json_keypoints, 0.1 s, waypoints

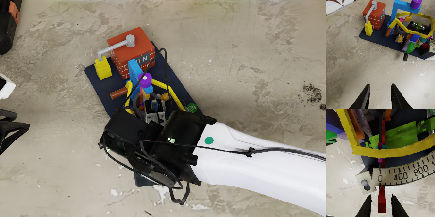R 203 7 94, 25 6 -97, 16 -99 -2, 32. L 259 260 182, 54 -50 -67, -67 -74 2, 31. Camera 11 17 709, 46 -3 -89, -3 -100 2
{"right": {"points": [173.0, -0.1, 209.8, 198.9, 32.8, 94.5, 207.0, -18.0, 93.3]}, "left": {"points": [194.4, 320.2, 262.4, 242.2, 240.8, 182.0, 276.4, 278.9, 181.1]}}

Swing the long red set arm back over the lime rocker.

{"right": {"points": [174.0, -0.5, 210.1, 198.7, 33.2, 94.6, 207.2, -18.5, 93.2]}, "left": {"points": [194.1, 325.9, 271.1, 243.9, 249.2, 189.0, 277.9, 288.9, 189.2]}}
